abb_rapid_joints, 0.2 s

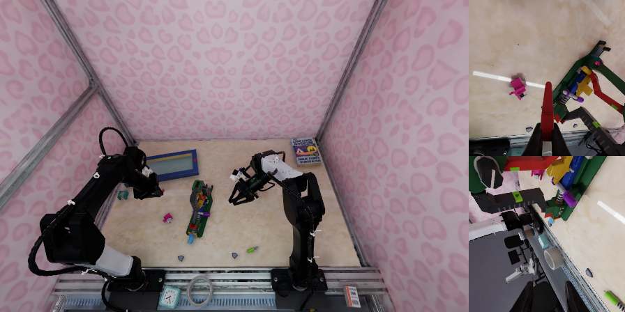R joints 19 114 86 -82 -59 -14, 257 -65 153, -44 76 -47, 10 -49 -87, 32. L joints 0 89 76 -72 20 -26, 289 245 162, 7 -35 -94, 41 -84 34, 11. Camera -114 -80 884, 64 1 -77, 0 -100 -2
T_ROB_R: MoveAbsJ [18.6,113.9,86.4,-82.0,-59.2,-13.6], vmax, fine, tool0;
T_ROB_R: g_MoveTo 32.3;
T_ROB_L: MoveAbsJ [-0.2,88.7,76.1,-71.8,20.2,-26.3], vmax, fine, tool0;
T_ROB_L: g_MoveTo 10.6;

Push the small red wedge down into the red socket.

T_ROB_R: g_MoveTo 33.2;
T_ROB_L: MoveAbsJ [2.2,89.1,75.9,-80.9,31.4,-33.6], vmax, fine, tool0;
T_ROB_L: g_MoveTo 0.0;
